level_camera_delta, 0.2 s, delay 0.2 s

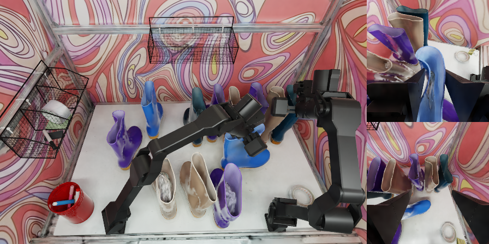R 377 521 498, 8 70 71, 99 -1 -10, 86. L 241 600 451, 62 71 34, 38 11 -92, 30. Camera 874, -1 77 64, 100 1 0

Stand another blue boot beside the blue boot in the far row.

R500500500500500500499 L488497505501506500470
